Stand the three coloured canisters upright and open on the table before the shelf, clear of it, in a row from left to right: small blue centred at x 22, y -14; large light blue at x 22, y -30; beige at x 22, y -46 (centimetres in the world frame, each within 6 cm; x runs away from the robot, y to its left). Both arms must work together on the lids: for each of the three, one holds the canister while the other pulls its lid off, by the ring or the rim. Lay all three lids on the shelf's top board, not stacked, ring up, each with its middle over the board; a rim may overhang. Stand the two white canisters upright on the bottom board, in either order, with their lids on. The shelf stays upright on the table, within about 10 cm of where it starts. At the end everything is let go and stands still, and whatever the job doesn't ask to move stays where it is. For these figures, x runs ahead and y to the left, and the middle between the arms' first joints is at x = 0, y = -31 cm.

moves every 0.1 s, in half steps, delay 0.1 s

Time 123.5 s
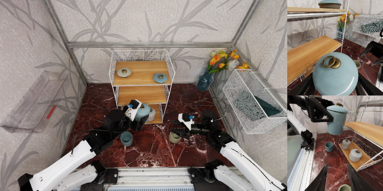C550 R536659332408528526528501596048 L500645342566531568572500431078

R489498503 L534488488521524475490
R487498501 L538506489521526476490
R489498501 L532496490520522480490
R491498502 L536496491520524480490
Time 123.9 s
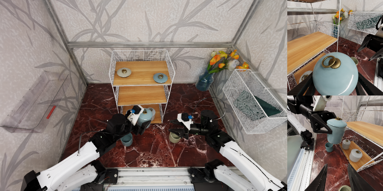C550 R535660332408528526528501596048 L503655341572531562565498424078

R489498503 L537494491521524476490
R489498503 L542508490521528476490
R489498501 L532496490520522480490
R491498502 L534492490520524478490
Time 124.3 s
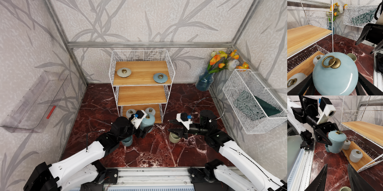C550 R534660333408528526528501596048 L507667340578532554558497418078

R489498501 L536484491523524475490
R489498501 L537492491523524475490
R489498501 L534496488520522478490
R489498501 L530480489522520479490
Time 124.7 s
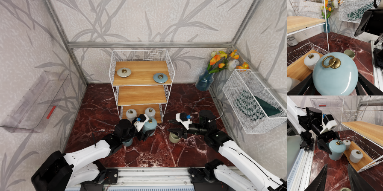C550 R533660333408528526528501596048 L511677339583531547551495414078

R491498502 L527464493525518476490
R491498502 L524458494525516476490
R491498502 L520460495522514479490
R492498500 L516462494520512480490
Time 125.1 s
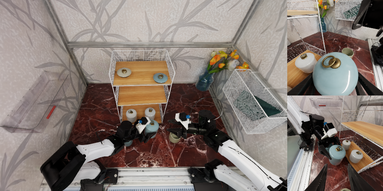C550 R533660333408528527528501596048 L514680339586528542545495411078

R492496500 L514462493517512482490
R492496500 L512466493517512484490
R492496500 L512470493517512484490
R494496500 L512470493516510486490
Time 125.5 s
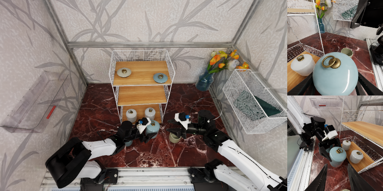C550 R532660333408528526528501596048 L515681339588526540542496410078

R498496501 L510466492514508485490
L508460492516506486490
L506458491516506486490
L506460491514506485490
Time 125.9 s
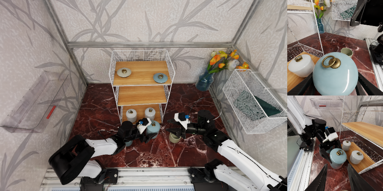C550 R532660333408528526528501596048 L516682339589525539541496409078

L506462491514506487490
L506464491514506487490
L506466493511506488490
L503470497509504490490
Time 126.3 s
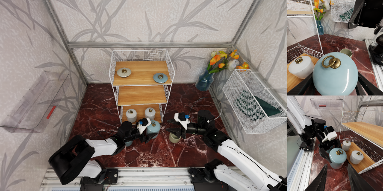C550 R532660333408528526528501596048 L516680339590521539540497408078

L502476499508502494490
L501484498505500495490
L500490500
L498494501
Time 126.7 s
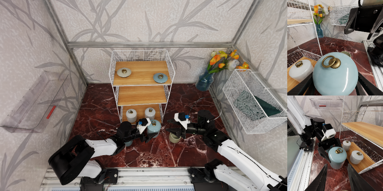C550 R532660333408528526528501596048 L516677338591517538539499408078

hold
hold
hold
L499506502
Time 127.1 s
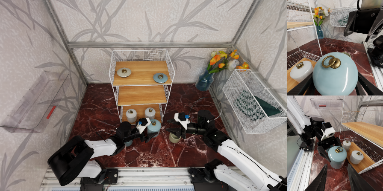C550 R532660333408528526528501596048 L516676338591516538539500408078

L499506502
L499506502
L499506502
L499506502
L499506502
R477502510491500502500 L499506502
R456506519484502504500 L500504500
R436506531482506506500 L500504500
R436502541481512508500 L500504500
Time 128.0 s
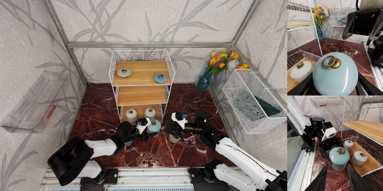C550 R526664334407531522525509596048 L516676339591516539539500408078

R444490541487514509500 L500504500
R457478538493514511500 L500504500
R465480532499512510500 L500504500
R470486527500510508500 L500504500
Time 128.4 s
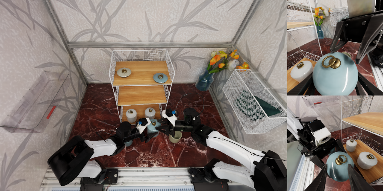C550 R517665338408531523529518594048 L516676339591516539539500408078

R474490522502506507500 L500504500
R476490521503506505500
R479488517503504505500
R486488513503504505500
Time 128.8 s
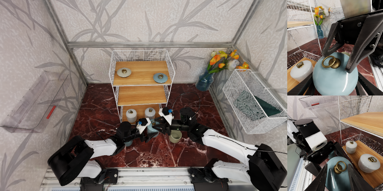C550 R514666340408530524530519593048 L516677339591517539539499408078

R493494511505504505500
R496500509505504503500
R496508507
R497514503
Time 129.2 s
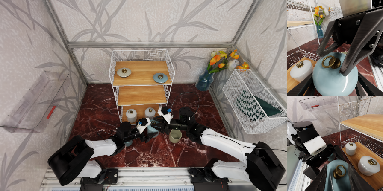C550 R512665341407528525531518593048 L516677339591517539539499408078

R499514502
R502512501
R502512501
R502514499
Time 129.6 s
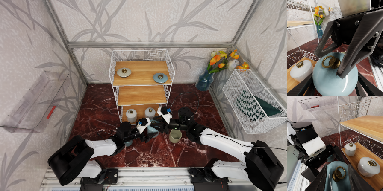C550 R512665341407528525531517594048 L516677339591517538539499408078

R502514499
R502512499
R502506501
hold
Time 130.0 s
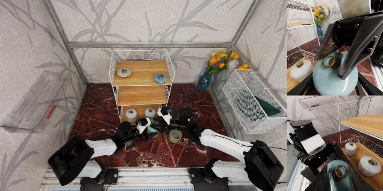C550 R512666341407528525531517593048 L516677339591517538539499408078

hold
R500502500498500499460
R500502500498500499460
R499502496498496499470
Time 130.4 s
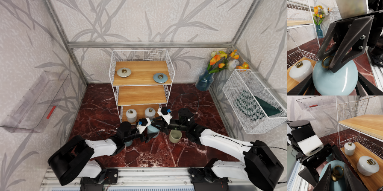C550 R512666342408528527533517593030 L516677338591517538539499408078

R499502496498496499470
R499502496498496499470
R499494496 L499504502
R499488496 L500508500
R499480496 L500512500
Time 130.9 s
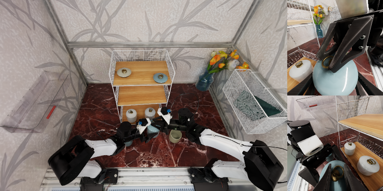C550 R513667342408529527533518593030 L516678338591518538538499408078

R499472496 L500514500
R499460498 L498514501
R497454497505496505490 L498518501
R497454497505496505490 L498516501
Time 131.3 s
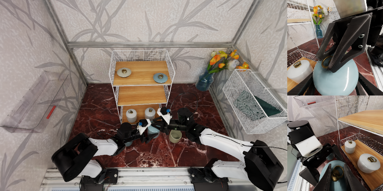C550 R513668342409532526533520592030 L517679338591516537538499407078

R497454497506496508490 L496516501
R497452497508498508490 L496516501
R497454497508496508490 L496516501
R497454497508496508490 L494518500
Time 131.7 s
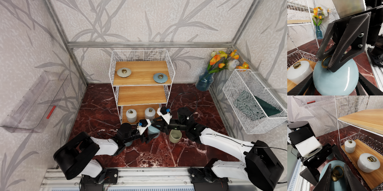C550 R513668341409532526533520592030 L517678338592514537538499407078

R495456497508496508490 L494518500497498505490
R494458498508498508490 L494520500497498505490
R494462498506498508490 L494524500494498507490
R494468498506498508490 L494528500494498509490
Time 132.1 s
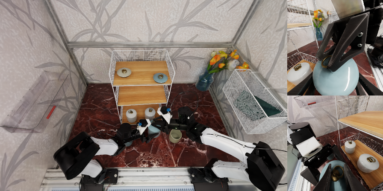C550 R513666341409532526533519592030 L517677338592512537537501407078

R494472498506498508490 L494530500491498510490
R496476501506498508490 L494530500491498510490
R498500506
R502526509495504495490 L508472500508504492490
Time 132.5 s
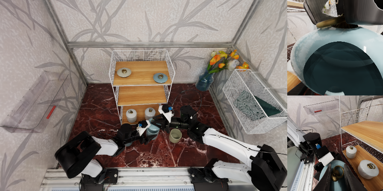C550 R512659340406525524529517594030 L515685338589522539541497409078

R502528509495504495490 L509470498508504492490
R502526507495504495490 L509470498508504492490
R505522505497504495490 L508470500508504492490
R505518503497504495490 L508470500506504491490
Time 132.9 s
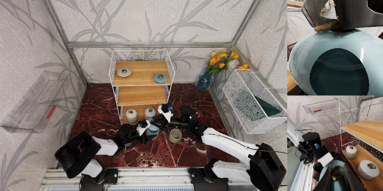C550 R512660341407526524529518594030 L515685338589522539541498409078

R505516503497504495490 L508472500506504491490
R505516503497504495490 L508474500506504493490
R504514501 L506480500505502495490
R504512501 L502490501
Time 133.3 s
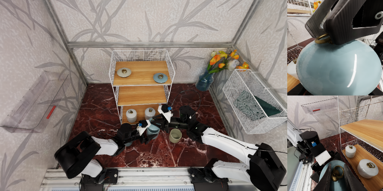C550 R512661341407527526531518593030 L516681338591518538539499408078

R502508499 L500498500
R501506498
R501504498 L500504500
L500504500
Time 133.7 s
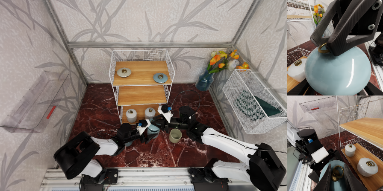C550 R512662341408528526532518593030 L516681338591517538539499408078

L500504500
L500504500
L499504502
L499504502
L499504502
L500504500
R525494492 L500504500
R549488486 L499504502
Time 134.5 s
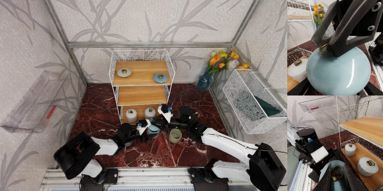C550 R513662341408529526532519593030 L516681338591517538539500408078

R570470477502500501490 L494516500
R577452475503502503490 L488528497
R568452470 L485536494
R536448480498506499490 L482540489498492499490
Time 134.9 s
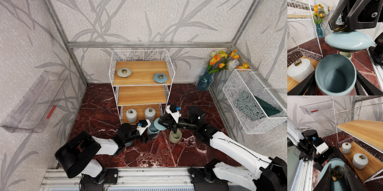C550 R525656340409526531536516592030 L516682339591517538539500408078

R506438491494512498490 L480538489498486499490
R488416505496520499490 L484532492501482498490
R481398516499528502490 L487522495501476496490
R483398525499534502490 L488516499501470496490
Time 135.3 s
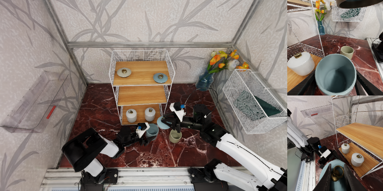C550 R524646339411528536541517590030 L515688337588519544544500410078

R484404531498538501490 L487512501499466496490
R492438529496532501490 L484506506499472496490
R494440531496532501490 L481510510497470497490
R492434531496534499490 L479514509497466497490
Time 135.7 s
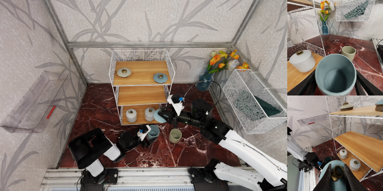C550 R520635341416528547552517584030 L515688337583517553554502416078

R484410531498536501490 L482518504496464499490
R493422525501530504490 L481518501496472499490
R499424527501532504490 L477516508496468499490
R497428528498534501490 L477514510497464497490
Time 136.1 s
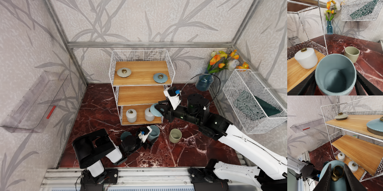C550 R517625344423529556562517577030 L515689337576517563563502423078

R485410527499536502490 L480518505497462497490
R494426521501530504490 L480512505497470497490
R502430523501532504490 L479506511499466496490
R501430529499534502490 L481502516500464494490
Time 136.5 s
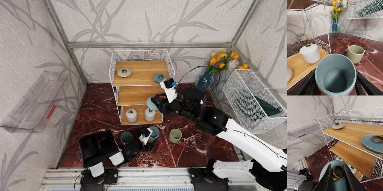C550 R513615347430529565571516569030 L515692336567518572572503431078

R488412532499536502490 L485506511499460496490
R494430521501528504490 L485508509499470496490
R496446532499528502490 L479510511499466498490
R492458546498528501490 L477516510496464499490
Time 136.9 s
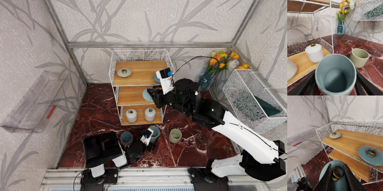C550 R508604351438529573578516560030 L515691337558516580581502441078

R474446559499528502490 L479518509496462499490
R466466566499522502490 L480524505496462501490
R468484568499516502490 L474534506495458505490
R469498570499510502490 L471536507496458507490
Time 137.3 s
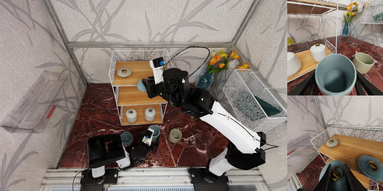C550 R500599361445529578583516553030 L516690337547514587588499453078

R471500571499508502490 L470540505496460507490
R475496564501506504490 L467542506496464507490
R477494550503502505490 L468542504496468509490
R480490536502500507490 L470540503496472509490
